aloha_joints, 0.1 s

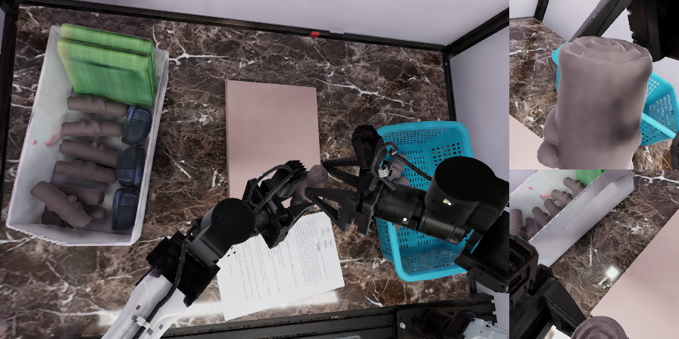R joints 48 102 95 -31 -15 17, 335 -7 262, 35 72 -60, 66 -65 -39, 66. L joints -43 98 55 29 28 -21, 308 5 203, 30 -93 -22, -80 -37 47, 33. Camera 289 202 702, 13 -22 -97, -2 -98 22
[-0.755, 1.702, 0.968, 0.506, 0.491, -0.362, 0.34, 0.838, 1.784, 1.663, -0.539, -0.254, 0.297, 0.69]

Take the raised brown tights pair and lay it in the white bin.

[-0.697, 1.559, 0.906, 0.413, 0.535, -0.287, 0.00, 0.813, 1.709, 1.610, -0.596, -0.255, 0.315, 0.69]
